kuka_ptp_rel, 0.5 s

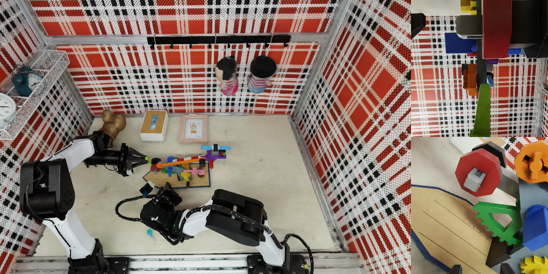R joints 74 119 59 25 58 -6, 268 93 91, 94 18 -30, 32 -76 56, 29. L joints 5 105 72 -61 77 -84, 334 166 188, 5 -97 -22, 100 5 2, 12. Camera -133 -64 879, 64 0 -77, -1 -100 -1

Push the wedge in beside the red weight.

R: GRIP(28.8)
L: PTP_REL {A1 -0.26, A2 0.31, A3 -2.06, A4 3.95, A5 -0.20, A6 -1.47}
L: GRIP(0.0)
